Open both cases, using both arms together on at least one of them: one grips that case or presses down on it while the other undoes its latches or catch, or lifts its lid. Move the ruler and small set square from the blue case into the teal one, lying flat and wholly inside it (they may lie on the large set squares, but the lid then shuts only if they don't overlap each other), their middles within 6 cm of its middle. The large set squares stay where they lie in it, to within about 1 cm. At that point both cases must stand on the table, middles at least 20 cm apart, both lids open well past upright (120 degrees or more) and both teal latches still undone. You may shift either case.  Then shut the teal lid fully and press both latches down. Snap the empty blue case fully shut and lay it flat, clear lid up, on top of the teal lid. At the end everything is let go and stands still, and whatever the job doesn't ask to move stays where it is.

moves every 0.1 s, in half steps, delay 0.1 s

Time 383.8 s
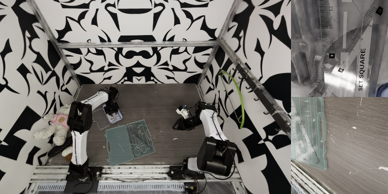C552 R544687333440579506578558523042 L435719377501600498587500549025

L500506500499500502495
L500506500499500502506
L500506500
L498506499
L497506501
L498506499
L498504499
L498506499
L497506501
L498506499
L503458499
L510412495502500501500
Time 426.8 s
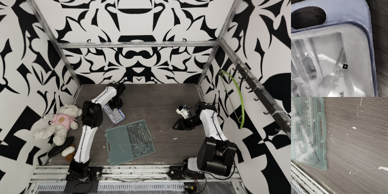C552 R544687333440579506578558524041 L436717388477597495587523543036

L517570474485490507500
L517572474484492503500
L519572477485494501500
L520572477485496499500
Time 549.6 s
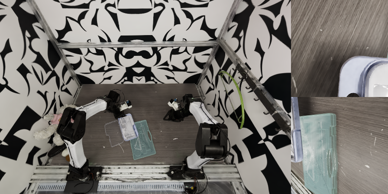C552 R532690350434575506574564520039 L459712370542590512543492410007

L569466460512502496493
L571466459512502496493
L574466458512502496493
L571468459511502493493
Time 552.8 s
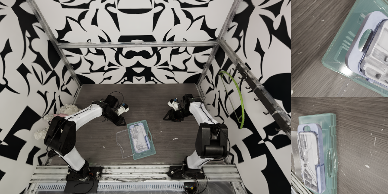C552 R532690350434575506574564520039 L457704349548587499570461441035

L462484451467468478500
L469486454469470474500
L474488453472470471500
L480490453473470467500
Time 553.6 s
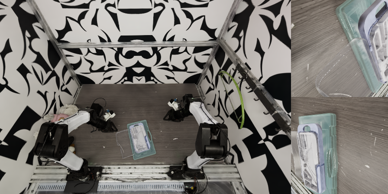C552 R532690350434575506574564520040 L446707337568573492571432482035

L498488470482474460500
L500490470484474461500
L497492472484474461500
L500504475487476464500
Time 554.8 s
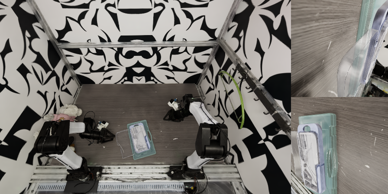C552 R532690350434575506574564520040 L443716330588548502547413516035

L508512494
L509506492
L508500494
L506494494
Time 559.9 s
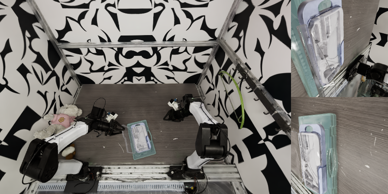C552 R532690350434575506574564520040 L464691332585553499553416511035

L553510544486484535500
L548510546491484533500
L547508548495484532500
L543514547497486528500
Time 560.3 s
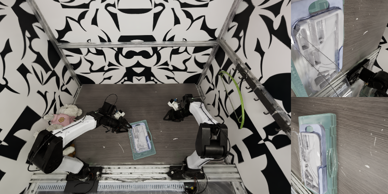C552 R532690350434575506574564520040 L474691335577564494564425518035

L542516544498486525500
L523516538500488519500
L521514531502488518500
L523512527502488518500
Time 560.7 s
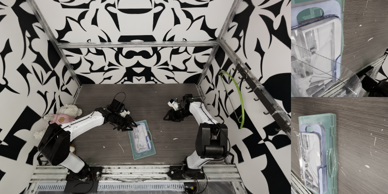C552 R532690350434575506574564520040 L480693337571571493570432521035

L528512524503490516500
L525512526503490516500
L519512525504490514500
L516508527504490512500
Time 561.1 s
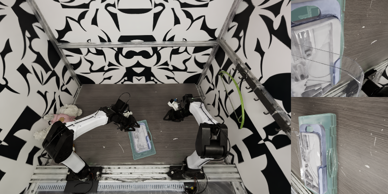C552 R532690350434575506574564520040 L485694337567574492574436523035

L510506527505492510500
L504504527506492508500
L500510525504492506500
L501514522502494505500
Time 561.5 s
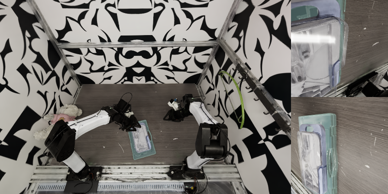C552 R532690350434575506574564520040 L486695337565576492575438524035

L500520517502494505500
L500520517502494505500
L500516519503494503500
L502516520503494503500
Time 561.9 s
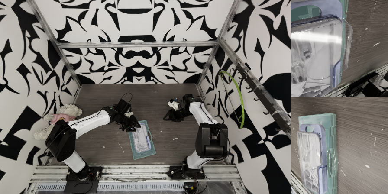C552 R532690350434575506574564520040 L486695337564576492575439525035

L502516520503494503500
L502514520503496503500
L500514517505496504500
L502514520505496504500
L500512519505496504500
L500512519505496504500
L500512519505496504500
L500512517505496504500
L500512517505496504500
L500510517505496504500
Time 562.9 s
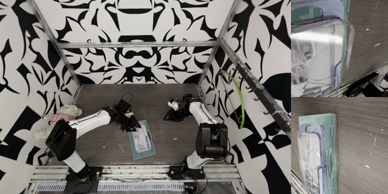C552 R532690350434575507574564520040 L486696337564576492575439525035

L500510517506496502500
L500510517506496502500
L500510517506496502500
L500510517503496503500
L499510516503496503500
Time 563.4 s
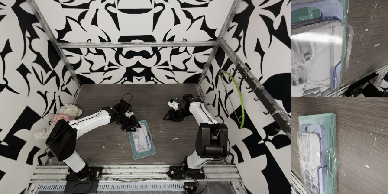C552 R532690350434575507574564520040 L486696337564576492575439525035

L499508515503496503500
L499504515504496501500
L499502515506496502500
L499504515504496501500
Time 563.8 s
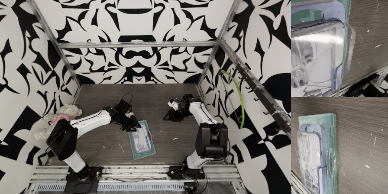C552 R532690350434575507574564520040 L486697338564576492575439525035

L498504512504496501500
L498504512503496503500
L498504512
L498504512
L521520518502498507500
L546536526502500511500
L566546535502500513500
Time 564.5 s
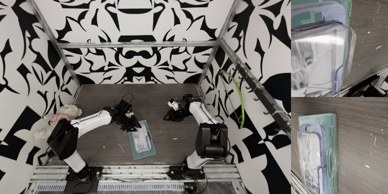C552 R532690350434575507574564520040 L487699338563577491577441525035

L548550527503500510500
L520552515504496508500
L501544511504494506500
L497548509502496505500
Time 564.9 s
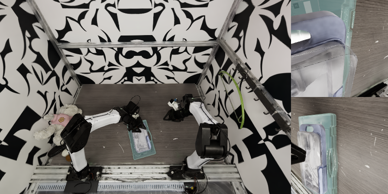C552 R532690350434575507574564520040 L494707339559580489580445524035

L490538505502496507500
L485524501499496508500
L475538493497496516500
L464552488492494523500
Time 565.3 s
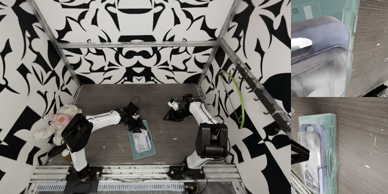C552 R532690350434575507574564520040 L494708340560579489579444524035

L453564482490494528500
L445576477486494533500
L445576477486494533500
L446574479488494534500
L462552487492494523500
L480530497498496512500
L497502508503496503500
L513474517508498494500
L509456516508498496500
L506436513507498498500
L479412505506498500500
L453394494508498503500
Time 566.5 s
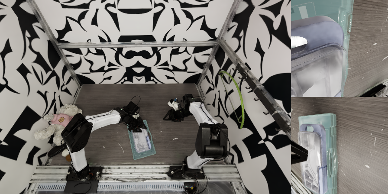C552 R532690350434575507574564520040 L495706340560579490579443524035

L424406493514498509525
L410428498520498515525
L407456506521498518513
L399480503521500524500
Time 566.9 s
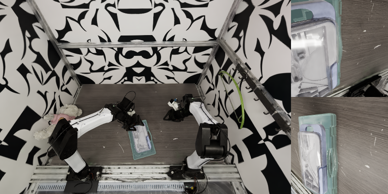C552 R532690350434575507574564520040 L487692338559580494579443521059

L397492498521500526500
L399494499521502526500
L423492501518502521500
L435490505517502519500
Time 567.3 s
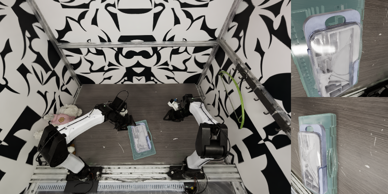C552 R532690350434575507574564520040 L474690338551586501585449517059

L444494504516502516500
L442494503514500515500
L447490505514500513500
L454490505513500511500
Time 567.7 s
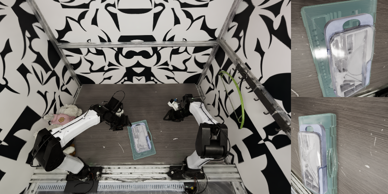C552 R532690350434575507574564520040 L467690337546589505588454514059

L460492505511500510500
L463494504511500510500
L465492505511500510500
L465492505510500508500
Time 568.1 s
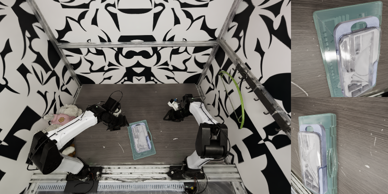C552 R532690350434575507574564520040 L463690337543590508589456512059

L466492507510498508500
L472492507508498507500
L479492505506498506500
L484492505507500504500
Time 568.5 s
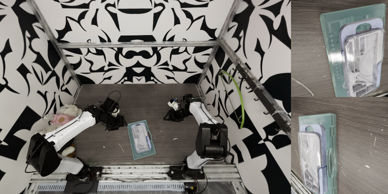C552 R532690350434575507574564520040 L461689337542590509590457511059

L484492505507500504500
L485492506505498504500
L485492506505498504500
L485492506505498504500
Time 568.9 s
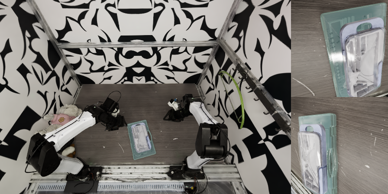C552 R532690350434575507574564520040 L461689337542591509590458511059

L485492506505498504500
L485492506505498504500
L485492506506498502500
L487492506506498502500
L492492506
L495496502
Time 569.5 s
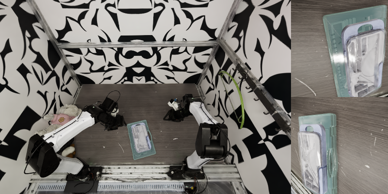C552 R532690350434575507574564520040 L459689338541591510590458511059

L495498502
L495498502
L495498502
L497498503
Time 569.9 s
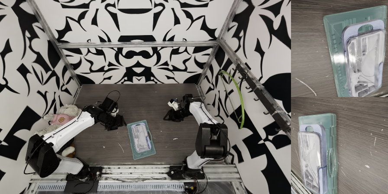C552 R532690350434575507574564520040 L459689338541591510590458511059

L497498503
L497498503
L497498503
L497498501
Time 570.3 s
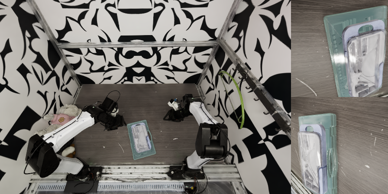C552 R532690350434575507574564520040 L459689338541591511590458511059

hold
hold
hold
hold
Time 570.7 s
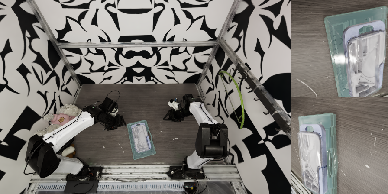C552 R532690350434575507574564520040 L459689338540591511590458511059

done
